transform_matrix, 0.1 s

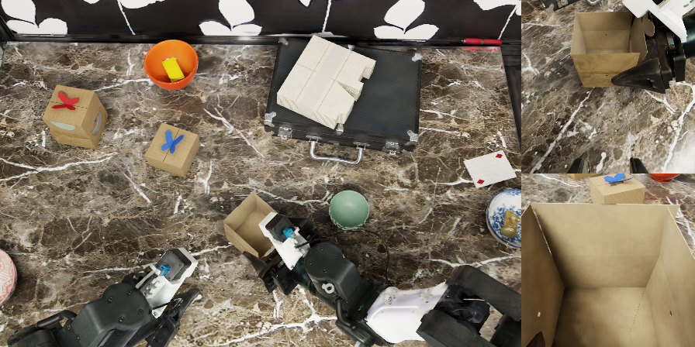R 259 5 58, 61 67 -41, 73 -68 -2, 83. L 155 128 158, 55 -52 -65, -69 -72 0, 30. Camera -1 -3 939, 40 2 -92, 1 -100 -2
right matrix: 0.295 0.733 0.614 0.259 0.290 -0.680 0.673 0.005 0.910 -0.020 -0.413 0.058; gripper: 0.083
left matrix: 0.469 -0.689 0.552 0.155 -0.450 -0.725 -0.522 0.128 0.760 -0.004 -0.650 0.158; gripper: 0.030

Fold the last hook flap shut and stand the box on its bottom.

right matrix: 0.298 0.721 0.626 0.257 0.308 -0.693 0.652 -0.003 0.904 -0.002 -0.428 0.043; gripper: 0.080
